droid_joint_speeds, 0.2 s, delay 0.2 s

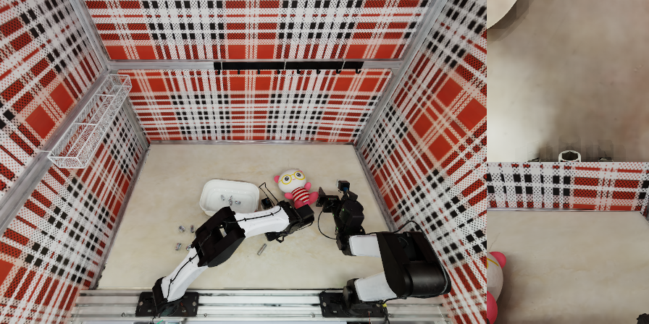R joints 3 85 16 57 5 -1, 379 -306 116, 97 -6 -22, -5 -100 4, 87. L joints -63 132 102 -61 -22 -87, 259 -59 15, 33 17 -93, 41 -91 -2, 32. Camera -114 51 886, 64 0 -77, 0 -100 0

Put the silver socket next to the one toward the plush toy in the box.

[0.00, 0.00, 0.00, 0.00, 0.00, 0.00, 0.00, 0.00, 0.00, 0.00, 0.01, 0.00, 0.00, 1.00]
